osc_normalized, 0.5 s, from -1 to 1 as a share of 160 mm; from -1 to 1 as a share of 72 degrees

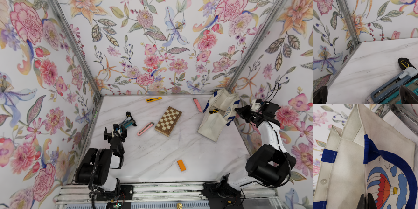R 414 -457 224, 83 18 -53, -31 -65 -70, 5. L 351 348 121, 93 35 -10, 32 -92 -24, 96. Camera -89 79 899, 63 -2 -77, -2 -100 1

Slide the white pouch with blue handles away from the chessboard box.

[0.172, -0.086, -0.020, -0.001, -0.001, 0.023, 1.00, 0.000, 0.000, 0.000, 0.000, 0.000, 0.000, -1.00]
